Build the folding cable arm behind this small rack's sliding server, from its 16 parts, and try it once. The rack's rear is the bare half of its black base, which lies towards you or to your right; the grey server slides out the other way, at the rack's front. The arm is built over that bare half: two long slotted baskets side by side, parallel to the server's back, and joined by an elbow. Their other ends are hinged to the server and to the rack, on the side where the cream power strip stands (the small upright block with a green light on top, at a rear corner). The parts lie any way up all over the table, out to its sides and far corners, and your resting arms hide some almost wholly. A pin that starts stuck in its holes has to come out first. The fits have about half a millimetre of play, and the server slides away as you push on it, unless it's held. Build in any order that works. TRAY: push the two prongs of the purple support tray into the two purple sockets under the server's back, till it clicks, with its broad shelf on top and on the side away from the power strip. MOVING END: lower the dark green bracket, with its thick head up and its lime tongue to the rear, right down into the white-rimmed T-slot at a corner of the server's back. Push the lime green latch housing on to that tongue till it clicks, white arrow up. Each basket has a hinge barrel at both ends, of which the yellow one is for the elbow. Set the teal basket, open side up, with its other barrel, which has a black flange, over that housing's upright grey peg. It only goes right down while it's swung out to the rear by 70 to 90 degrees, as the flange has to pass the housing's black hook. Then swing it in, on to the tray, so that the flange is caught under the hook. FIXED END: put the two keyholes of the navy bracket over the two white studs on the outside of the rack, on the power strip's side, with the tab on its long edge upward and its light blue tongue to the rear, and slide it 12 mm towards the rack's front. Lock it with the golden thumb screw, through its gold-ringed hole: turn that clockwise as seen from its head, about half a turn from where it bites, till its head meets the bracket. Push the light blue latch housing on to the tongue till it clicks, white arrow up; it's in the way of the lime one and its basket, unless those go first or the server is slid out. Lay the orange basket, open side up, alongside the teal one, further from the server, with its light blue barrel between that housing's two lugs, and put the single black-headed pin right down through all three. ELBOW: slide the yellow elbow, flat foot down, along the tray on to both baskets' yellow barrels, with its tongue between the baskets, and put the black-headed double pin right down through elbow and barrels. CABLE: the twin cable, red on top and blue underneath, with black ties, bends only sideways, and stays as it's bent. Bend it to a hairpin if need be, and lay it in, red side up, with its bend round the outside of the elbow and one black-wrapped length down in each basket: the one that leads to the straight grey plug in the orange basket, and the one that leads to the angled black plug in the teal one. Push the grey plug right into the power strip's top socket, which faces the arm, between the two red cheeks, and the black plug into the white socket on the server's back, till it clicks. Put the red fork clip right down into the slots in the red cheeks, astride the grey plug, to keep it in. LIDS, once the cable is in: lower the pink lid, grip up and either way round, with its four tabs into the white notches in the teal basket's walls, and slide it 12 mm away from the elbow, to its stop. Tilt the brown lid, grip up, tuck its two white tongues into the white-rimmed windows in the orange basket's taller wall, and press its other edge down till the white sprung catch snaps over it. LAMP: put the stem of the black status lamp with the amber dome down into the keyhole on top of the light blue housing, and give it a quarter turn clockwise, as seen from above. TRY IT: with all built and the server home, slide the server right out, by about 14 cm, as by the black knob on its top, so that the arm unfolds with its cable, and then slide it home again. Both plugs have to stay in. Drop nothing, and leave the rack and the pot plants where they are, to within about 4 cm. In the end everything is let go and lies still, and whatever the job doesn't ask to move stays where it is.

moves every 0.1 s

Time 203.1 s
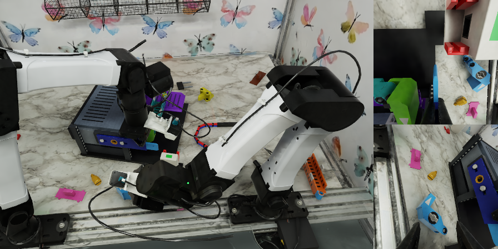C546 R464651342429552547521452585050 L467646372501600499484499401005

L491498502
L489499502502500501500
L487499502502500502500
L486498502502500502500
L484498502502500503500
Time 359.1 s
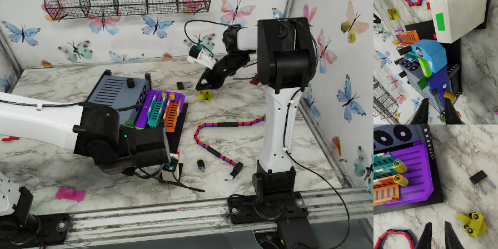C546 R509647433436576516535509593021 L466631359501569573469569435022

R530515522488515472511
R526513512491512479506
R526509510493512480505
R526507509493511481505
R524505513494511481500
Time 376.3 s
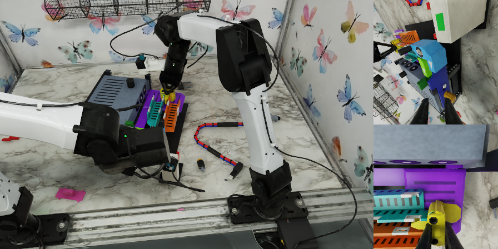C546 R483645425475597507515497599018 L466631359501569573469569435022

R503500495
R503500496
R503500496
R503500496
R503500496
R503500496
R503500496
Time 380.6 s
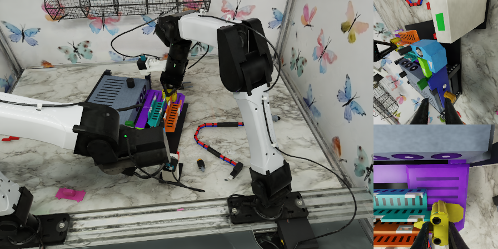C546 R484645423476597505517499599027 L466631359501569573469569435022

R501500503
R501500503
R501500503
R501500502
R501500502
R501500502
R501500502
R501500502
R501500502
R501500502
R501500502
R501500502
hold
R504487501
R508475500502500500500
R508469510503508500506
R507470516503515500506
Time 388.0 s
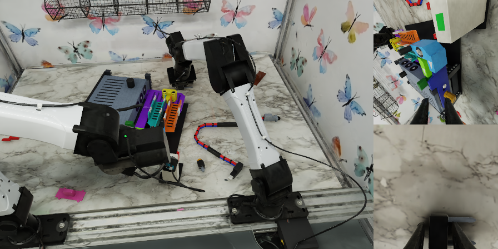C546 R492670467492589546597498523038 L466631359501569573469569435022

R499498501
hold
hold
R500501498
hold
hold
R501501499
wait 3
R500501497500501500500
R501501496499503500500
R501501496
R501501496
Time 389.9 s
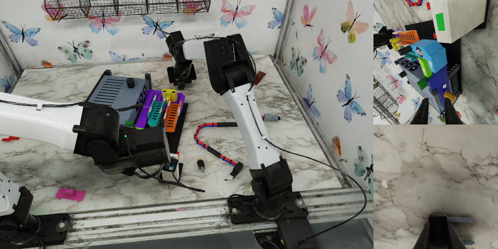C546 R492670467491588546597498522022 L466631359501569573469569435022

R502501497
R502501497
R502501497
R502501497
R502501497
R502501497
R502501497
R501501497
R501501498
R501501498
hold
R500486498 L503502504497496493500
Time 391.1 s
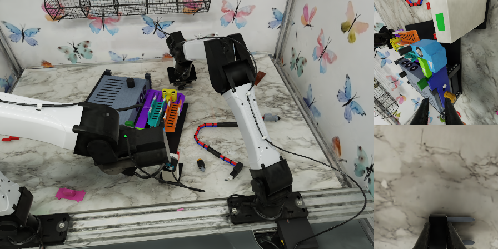C546 R492670467492588546598498521022 L466631359501569573469569435022

R500473498499500500490 L506505507493492487500
R498463487495496504490 L510507509491490481506
R494455480493492508490 L511507510490488479506
R490453484496492511490 L510505507492491481500
R486448483497490514490 L511503506492491481500
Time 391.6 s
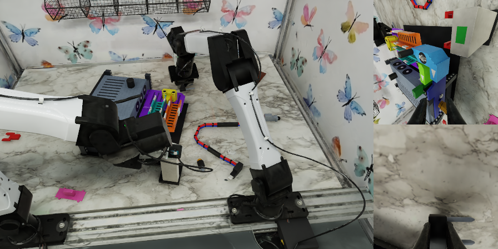C546 R493664457490594534597502525022 L468634363505574567488567427027

R486451479496489515490 L511502507492491480500
R488459478495489514490 L511501507493492481500
R488460475495489515490 L511500508493492481507
R487458473495489517490 L512499508493492480507
R487457472495489517490 L512499509494492480500
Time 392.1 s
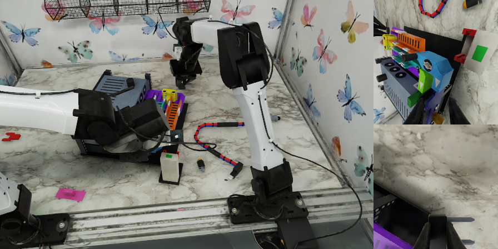C546 R493653445476595520593517532022 L471634366513577562509562422034

R486454472496490518490 L513497510494492480500
R486453471496490519490 L514496511494492479500
R486456471496490519490 L514494511494493479500
R486456470496490520490 L514492512494493478507
R486457469496490520490 L515491512494493477507
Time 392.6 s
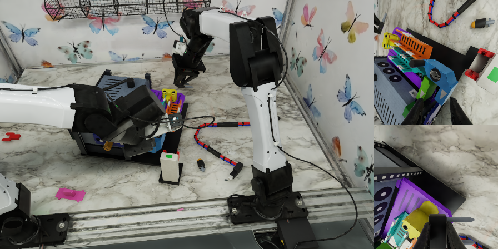C546 R491642432461592506587535536022 L473634370522578559529552420038

R487459470496490519490 L515490512495494478500
R487458469496490520490 L515489513495494478500
R487458467496490521490 L515486514495494477500
R488460468496491521490 L515485514496495478500
R488458468496491522490 L515483514497495477508
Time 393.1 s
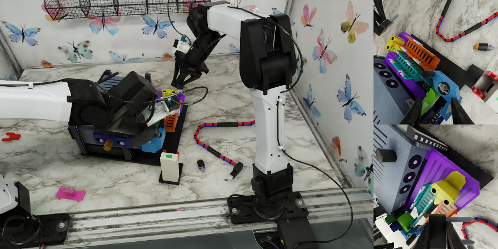C546 R490632418446584492577552537022 L476632375533576557546540420042

R488456468496492523490 L515481514497495476508
R489457470497493522490 L513481515497496477500
R490456468497494523490 L513478517497496476500
R490454467497494524490 L513476517498496475500
R491456470497494523490 L513476515499497476500
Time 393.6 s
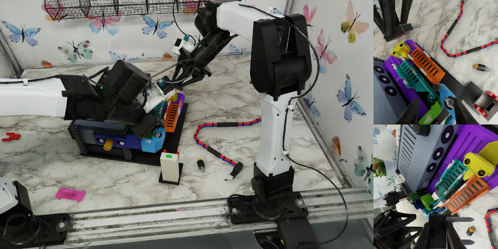C546 R490622405433572481564569533023 L478628381544570557559525423047

R490464482500496519490 L512470518499497474508
R490473493502497515490 L511465521499497471508
R491481499504498512490 L509460523500497469509
R492483502504498510490 L508460520501498470505
R493484503505498509490 L508462516502500474500
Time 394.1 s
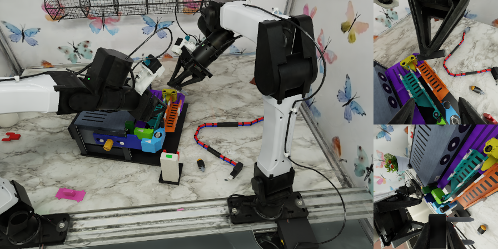C546 R489618401428566477558575531023 L478621389557557559569505428059

R493483504506498509490 L507465513503501477505
R494485505506498508490 L506468510503502480505
R495487505505499506490 L505472507503502483500
R497490504504499504490 L504473506503502485500
R498494503503500502490 L503475505504502487500
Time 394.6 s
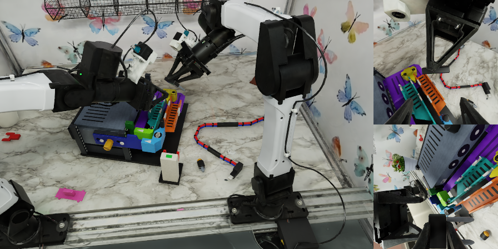C546 R488615401424561479552578535023 L479615393565547560570493429063

R500498502 L502477505504502488500
L502478505504501488500
L501478506504501489500
R500502500 L502480504504501490500
R500502500 L502482503504502492500
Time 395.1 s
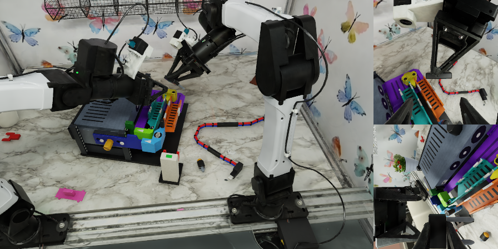C546 R488614402423561479552578536023 L479612395568543560570488430063

L502484501504502493500
L501485501504502494500
L501486501504502495500
L501486501504501495500
L501487501503501495500
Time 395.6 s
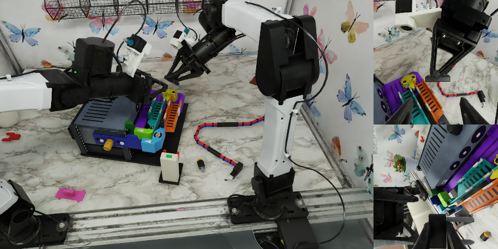C546 R488614402423561479552578536023 L479610395570539560569487429063

L501491500502501497500
L501496500
hold
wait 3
L507506506
L513509510498499502500
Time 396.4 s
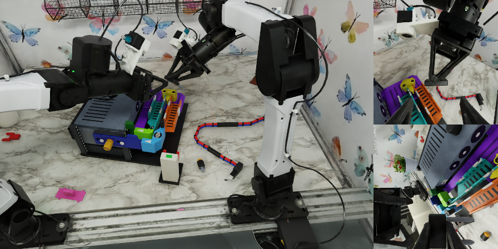C546 R488614402423561479552578536023 L479608395571537560568486428063

L516511513498499502500
L517509514498499502496
L515503513
L514498512
L513497510
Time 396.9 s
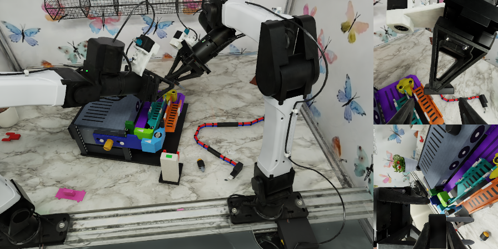C546 R488614402424561480552577536023 L483613399570540559569486429060

L512498509
L512499509
L513499509
L513499509
L510498507
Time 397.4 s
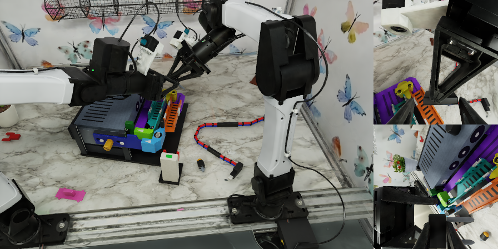C546 R488614402424561480552577536023 L485614401570540559569486429060

L509497505
L507496503
L507497503
L507497503
L507497503
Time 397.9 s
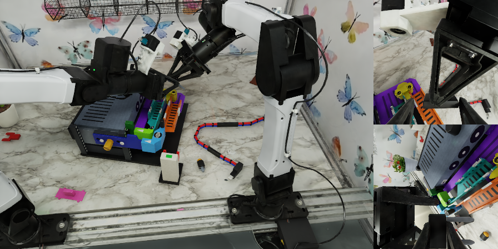C546 R488614402424561480552577536023 L486614402570540560569486429060

L506498502
L504499501
hold
hold
hold
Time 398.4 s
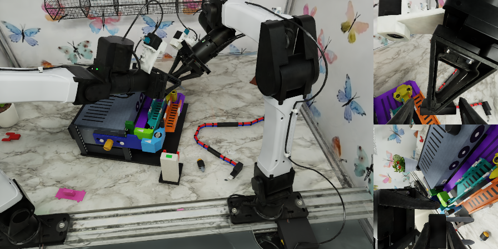C546 R488614402424561479552577536023 L487613403570539560569486429060

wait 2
L501501499
L502502499
L502501499
hold
L500500500500500499460
L500499500500500499460
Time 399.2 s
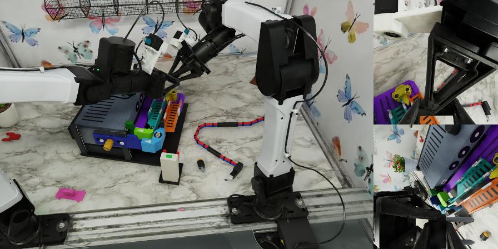C546 R488614402424561479552577536023 L488614402570539560569486429041

L500500500500500499460
L500500500500500499460
L499500501500500499460
L499500500500500499460
hold
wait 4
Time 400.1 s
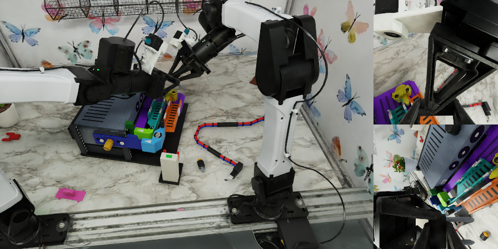C546 R488614402424561480552577536023 L488614402570539560569486429041

hold
R500500500500500500514
R500500500500500500512
R500500500500500500511
hold
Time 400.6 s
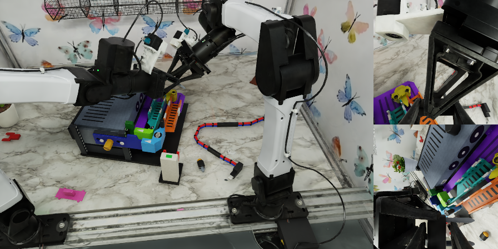C546 R488614402424561480553577536034 L488613402570538560569485429041

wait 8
R509494503
R517487505
R524481506
R528479503
R527498502500500498500
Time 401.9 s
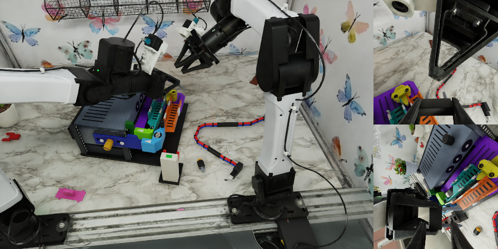C546 R495608407423561484553576537034 L488614402570539560569485429041

R526518503501502495500
R523529503502503494500
R524534507505505493500
R525531512509506493500
R523526513511506494500
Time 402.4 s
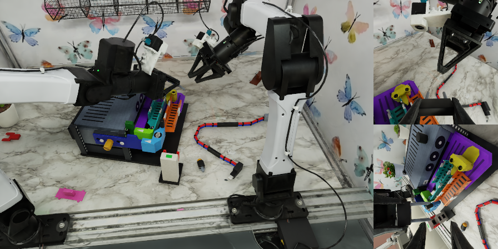C546 R504621410426566488560573532034 L488614402570539560569485429041

R524525516512506494500 L503501509497497502490
R524527517513506493500 L505503517493493504490
R523526516512506493500 L507503522491491505490
R524527517512507493500 L507506526489489506490
R524527518512507493500 L503513525487488507490
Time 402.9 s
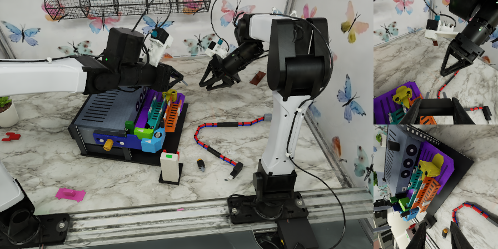C546 R513633415431572501568565533034 L491613407565546561573484434041

R523524518511507493500 L501517523486488508490
R516514513509505495500 L499519524485486509490
R508504508507503496500 L497521527484483510490
R504499503505501498500 L494522528483481512490
R502498500503501498500 L490525527483480513490
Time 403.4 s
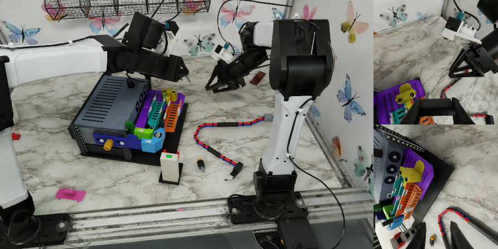C546 R517639420434575509572560534034 L493616415551561561583482448041

R502498497 L484528524483479515490
R502498496 L480530522483478516490
R502497497 L481526514487483512490
R501497499 L478526511488484512490
L477524508489485512490
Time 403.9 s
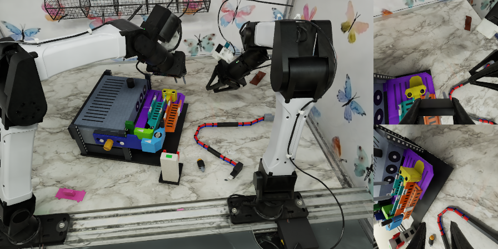C546 R518638419435575511573558535034 L490621421532575558593487465041

L481519512491485512490
L482519510492486511490
L481521507493487511490
L480520505493488511490
L481518506494488510490
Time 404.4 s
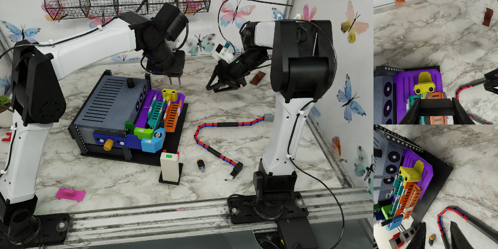C546 R518638419435575511574558535034 L487623423518581555597494477041

L481517507494488510490
L483516506495490508490
L486515505496492507490
L488514504497494506490
L491511505499495505490
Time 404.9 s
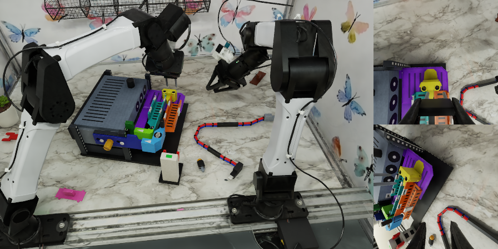C546 R518638419435575511574558535034 L485625423511584553598498482041

L492510506499495504490
L493510506499496504490
L494509505499497503490
L495507503500498502490
L497502501
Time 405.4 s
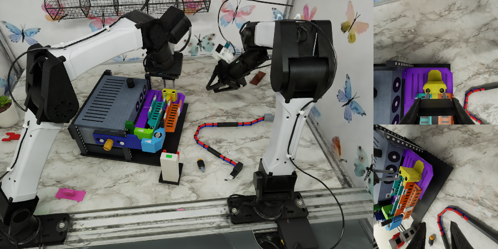C546 R518638419435575511574558535034 L483627425507585553599501485041

hold
hold
hold
hold
L501498500
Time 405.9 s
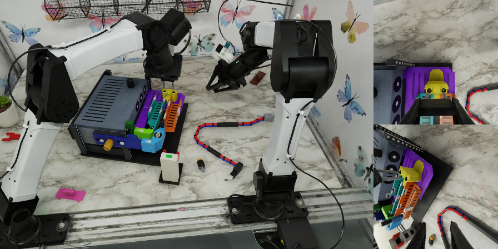C546 R518638419435575511574558535034 L483628424506585552599502486041

L502496500
L501495500
L501494500
L501494500
L500495499
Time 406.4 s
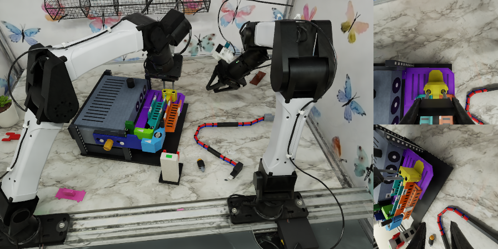C546 R518638419435575511574558535034 L483629425506585552599502486041

L500495499
L501498500499500500490
L501501500498500501490
L501503500
L501509500
L500516499497500503490
L500518499497500503490
L500518499497500503490
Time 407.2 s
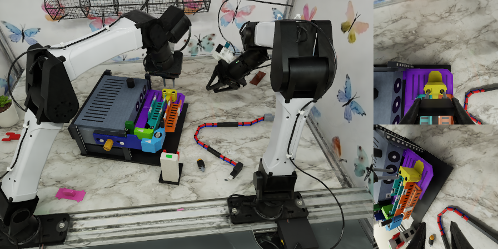C546 R518638419435575511574558535034 L483627425507584553599501486041

L500518499497500503490
L501515500498500502490
L501514500
L501513500
L501511501
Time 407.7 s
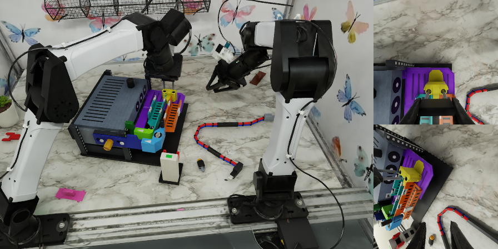C546 R518638419435575511574558535034 L483629425506585552599502486041

L501509501
L501509501
L501509501
L501508500
L501505500
hold
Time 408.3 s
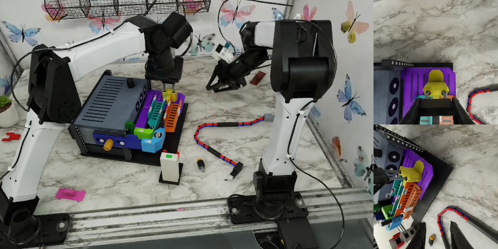C546 R518638419435575511574558535034 L483631425505586551599503486041

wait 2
L500495500
L500492500
L500487500499500499490
L499485499497501500490
L498489498496501500490
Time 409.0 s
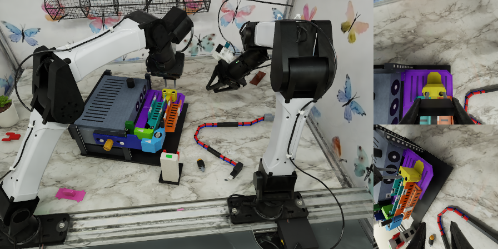C546 R518638419435575511574558535034 L484627426506585553599501486041

L496496496495501501490
L493503494495501502490
L494504495496501502490
L495502497497500501490
L495502497497500501490
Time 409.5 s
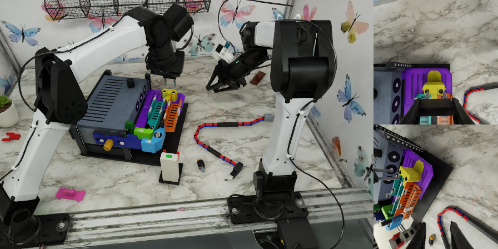C546 R518638419435575511574558535034 L484627425506586550599502485041

L496501498
hold
hold
L501499501
hold
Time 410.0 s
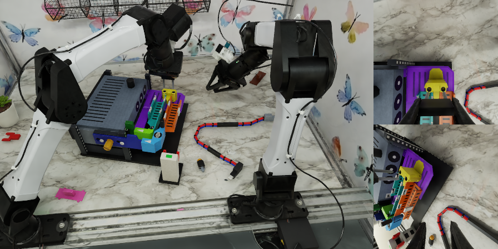C546 R518638419435575511574558535034 L483627425505587549599502486041

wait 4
L501502501
L501505501
L501508501
L501511501
L500510501
L501505501
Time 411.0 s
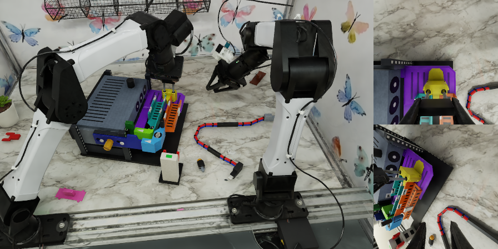C546 R518638419435575511574558535034 L483631425504588547599503485041

L501503501
L500501501
L500500500502501498490
L500497500503501498490
L500493500503501497490
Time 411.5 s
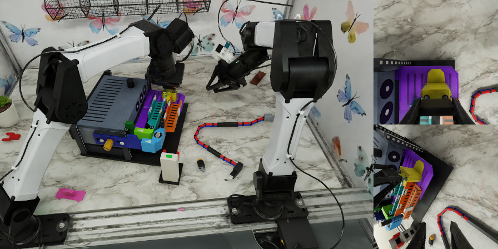C546 R518638419435575511574558535034 L483637425503589546599504485041

L500486500503500497490
L499482499503500497490
L499482499503500497490
L499482499503500497490
L499482499503500497490
L499483499503500497490
L499486500503500497490
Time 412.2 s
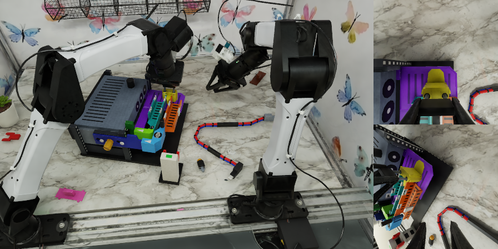C546 R518638419435575511574558535034 L483634425505587548599503485041

L500493500
hold
L500506500
L500507500
L500506500
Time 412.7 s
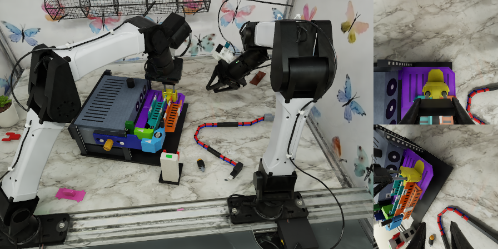C546 R518638419435575511574558535034 L483632425506587550599501485041

L500504501
L500504500
L500504500
L500504500
L500503500
L500503500
L500507500
L501511501
L501514501
L501513501
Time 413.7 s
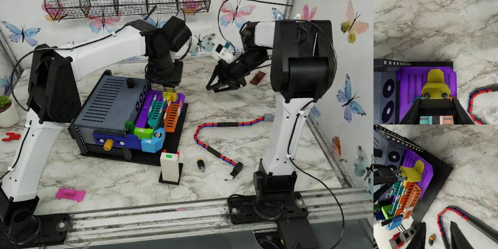C546 R518638419435575511574558535034 L483636425506587549599502485041

L501513501
L502510502
L502504502
L502503501500500499490
L501505500
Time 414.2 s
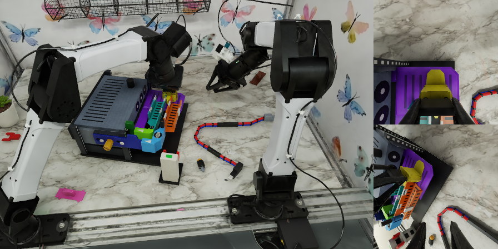C546 R518638419435575511574558535034 L483639425506587548599502485041

L501508500499500500490
L500509500
L500507499
L500507499
L500507499
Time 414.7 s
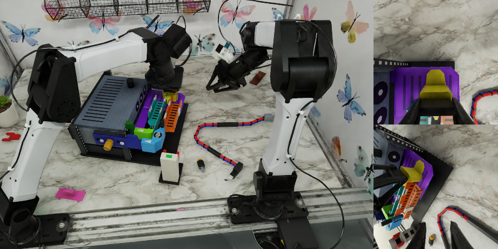C546 R518638419435575511574558535034 L483640425506587549599502485041

L500507499
L500507499
L500507499
L500507499
L500507499
L500507499
L500507499
L500507499
L500507499
L500507499
L500507499
L500504500500500500490
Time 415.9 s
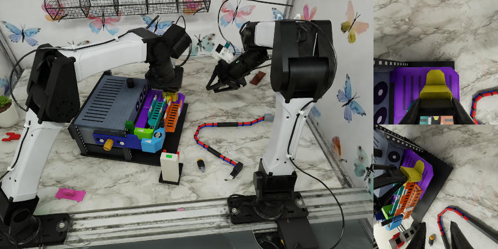C546 R518638419435575511574558535034 L483640425506587549599501485041

L501501501
L501501501500500500514
L501501501500500500510
L501501501500501500509
hold
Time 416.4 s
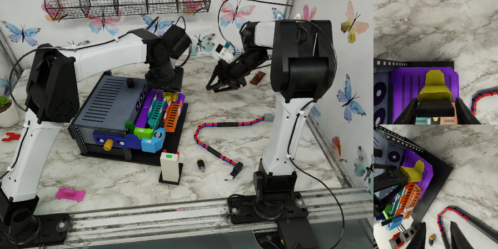C546 R518638419435575511574558535034 L483641425507587549599501484051

hold
L501498501
L501498501
L501497501
L501497501
L501497501
L500497501
